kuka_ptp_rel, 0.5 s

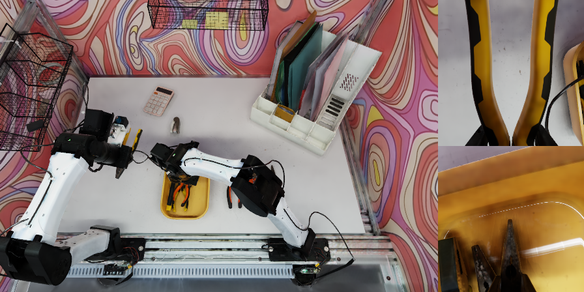R joints 61 127 100 -57 10 77, 247 76 27, 22 1 -98, -28 -96 -7, 17. L joints -8 69 66 -67 2 5, 254 262 175, 34 -8 -94, -22 -97 1, 39. Camera -110 -45 933, 47 0 -88, 0 -100 0

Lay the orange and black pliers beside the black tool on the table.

R: PTP_REL {A1 -2.38, A2 -10.52, A3 3.49, A4 -11.77, A5 0.56, A6 -6.03}
R: GRIP(0.0)
L: PTP_REL {A1 -18.81, A2 1.27, A3 -2.27, A4 0.60, A5 -5.44, A6 -26.58}
L: GRIP(0.0)
